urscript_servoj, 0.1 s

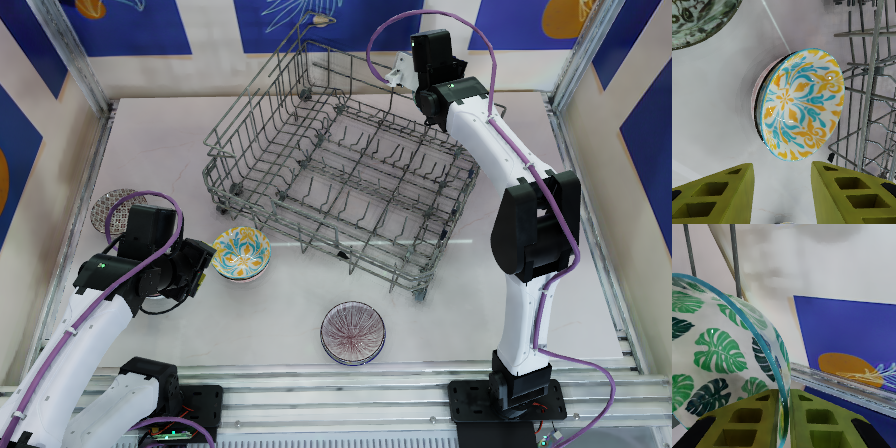R joints 18 116 107 -27 33 -64, 565 -230 260, 80 -32 -50, 44 -24 87, 4. L joints -13 49 40 -48 7 -72, 216 233 145, 48 -24 -84, 71 -46 53, 29. Camera -179 -4 938, 52 0 -86, -2 -100 -1
servoj([0.3058, 2.0164, 1.8682, -0.4748, 0.5764, -1.1254]) # right
rq_move(243) # right
servoj([-0.2197, 0.8570, 0.6928, -0.8447, 0.1301, -1.2552]) # left
rq_move(177) # left

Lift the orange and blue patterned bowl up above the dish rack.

servoj([0.2920, 2.0335, 1.8288, -0.3899, 0.6457, -1.1652]) # right
rq_move(255) # right
servoj([-0.1844, 0.8749, 0.6596, -0.8507, 0.1744, -1.2501]) # left
rq_move(176) # left
